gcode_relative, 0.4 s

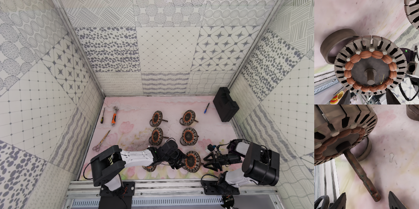R 129 -239 42, 1 82 -58, 81 -35 -47, 53. L 127 -98 98, -2 -82 -57, 64 -45 62, 48. Camera -94 69 906, 63 0 -77, -1 -100 0

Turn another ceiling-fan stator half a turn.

T1 G91 G1 X0.0 Y0.0 Z0.0 A0.0 B0.0 C0.0 S53.8
T2 G91 G1 X0.0 Y0.0 Z0.0 A0.0 B0.0 C0.0 S48.5
